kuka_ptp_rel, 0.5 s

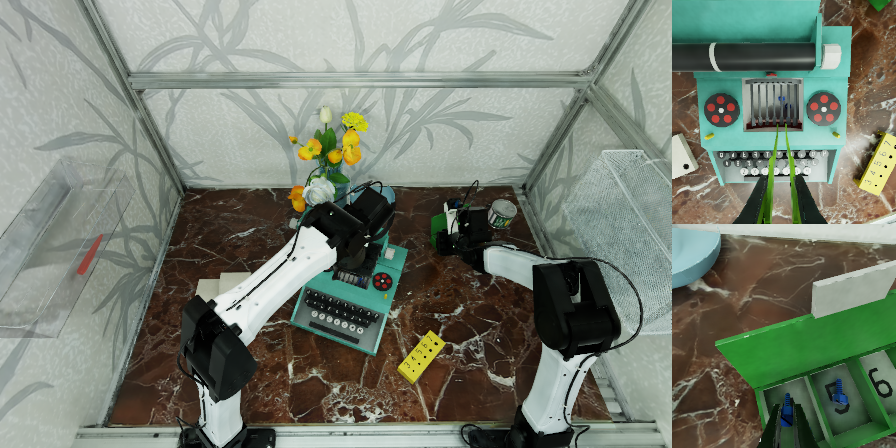R joints 8 115 69 2 0 2, 510 -231 51, 71 9 -70, 12 -99 -1, 11. L joints -42 107 108 -71 -8 -20, 326 36 205, 32 -14 -94, -36 -93 1, 19. Camera -79 74 873, 61 0 -79, 0 -100 0

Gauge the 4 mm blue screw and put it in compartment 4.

R: PTP_REL {A1 -0.05, A2 0.58, A3 -0.52, A4 0.85, A5 -0.10, A6 -0.30}
R: GRIP(24.8)
L: GRIP(18.3)
